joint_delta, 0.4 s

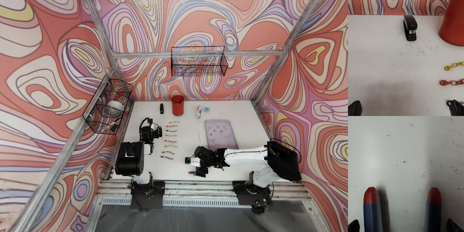R joints 67 90 43 -17 -8 -17, 111 13 25, 5 45 -89, 100 -8 1, 89. L joints 1 88 22 42 6 1, 386 294 81, 91 -8 -41, -7 -100 3, 92. Camera -154 115 880, 63 3 -78, 0 -100 -4

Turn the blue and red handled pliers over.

R501516502503501501494
